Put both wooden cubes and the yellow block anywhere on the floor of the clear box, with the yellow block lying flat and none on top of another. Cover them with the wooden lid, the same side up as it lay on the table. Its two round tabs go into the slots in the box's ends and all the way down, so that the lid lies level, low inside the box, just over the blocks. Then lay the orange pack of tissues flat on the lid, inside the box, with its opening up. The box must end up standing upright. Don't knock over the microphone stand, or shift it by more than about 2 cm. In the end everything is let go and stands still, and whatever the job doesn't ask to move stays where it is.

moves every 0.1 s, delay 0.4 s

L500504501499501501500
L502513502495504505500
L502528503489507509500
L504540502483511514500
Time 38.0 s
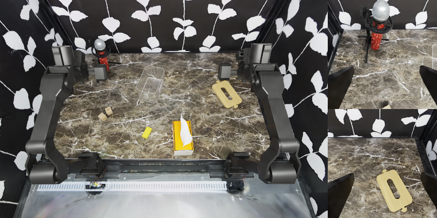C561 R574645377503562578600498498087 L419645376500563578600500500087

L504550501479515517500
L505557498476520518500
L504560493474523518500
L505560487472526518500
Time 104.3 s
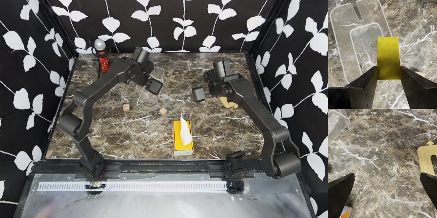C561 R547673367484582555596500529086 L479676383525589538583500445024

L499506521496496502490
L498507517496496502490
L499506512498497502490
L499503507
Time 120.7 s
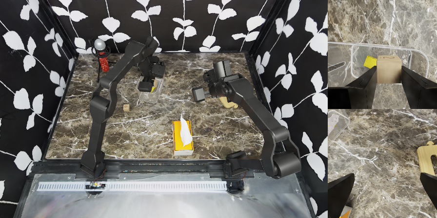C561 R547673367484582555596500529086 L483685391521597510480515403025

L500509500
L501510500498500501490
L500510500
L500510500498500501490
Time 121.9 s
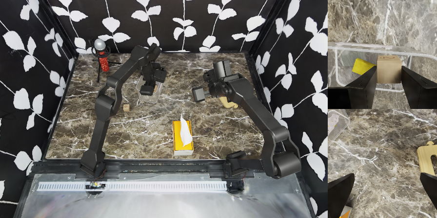C561 R547673367484582555596500529086 L483696391516599502479506402025

L500505500
L500505500499500501490
L500506500
L500505500498500501490
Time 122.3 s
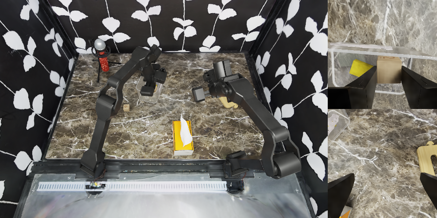C561 R547673367484582555596500529086 L483698391516599501479504402025

L499505500
L500506499
L500505500499500501490
L500506500
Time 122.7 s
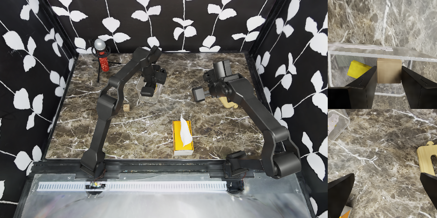C561 R547673367484582555596500529086 L483700391515599499479502402025

L499502500
L500502499
hold
hold
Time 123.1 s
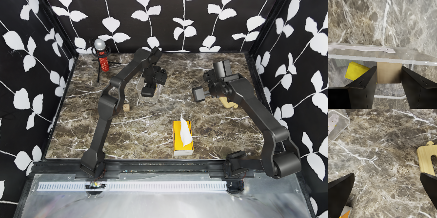C561 R547673367484582555596500529086 L483702391514599498479501402025

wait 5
L500500499499500500522
L500499500500500500522
L499499500500500500520
hold
L500489500502500499500
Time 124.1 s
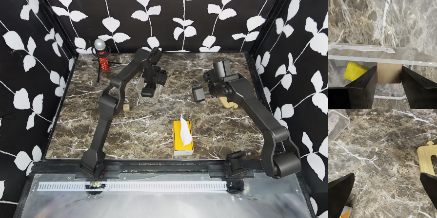C561 R547673367484582555596500529086 L483702391514599497479500402025

L500480500505500497500
L500465500508500495500
L500458500509500494500
L500454500510500494500
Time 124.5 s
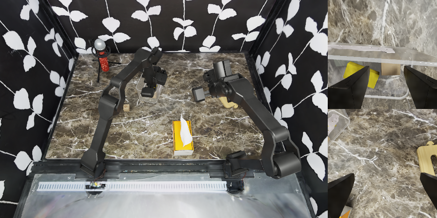C561 R547673367484582555596500529086 L483702391514599498479501402045

L500455500509500494500
L499471499505499497500
L497485497
L490486490498493500500
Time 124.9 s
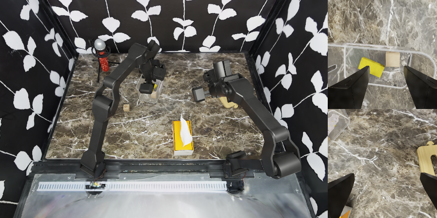C561 R547673367484582555596500529086 L483685391521597510480514403045

L484477484496489500500
L481476481496486500500
L482479482496487500500
L490490490497492500500
